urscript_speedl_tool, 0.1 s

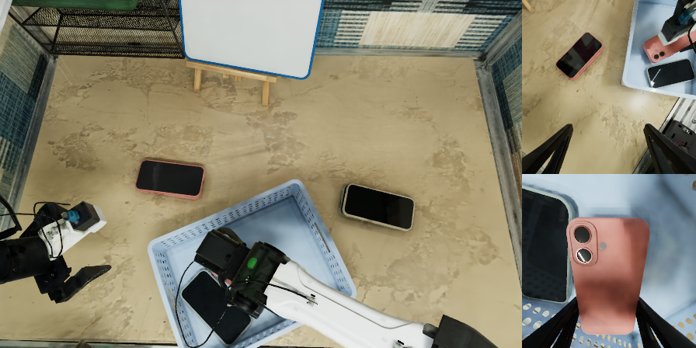R -10 712 23, -3 100 2, 49 0 87, 74. L -300 603 76, 42 87 27, 55 -1 -83, 93. Camera 756, -1 95 32, 100 1 0

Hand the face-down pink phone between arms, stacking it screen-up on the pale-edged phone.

speedl(in_tool([0.002, 0.001, -0.026, 0.01, 0.04, 0.00]), a=5) # right
rq_move(85) # right
speedl(in_tool([0.013, 0.009, -0.003, -0.01, -0.01, 0.02]), a=5) # left
rq_move(0) # left
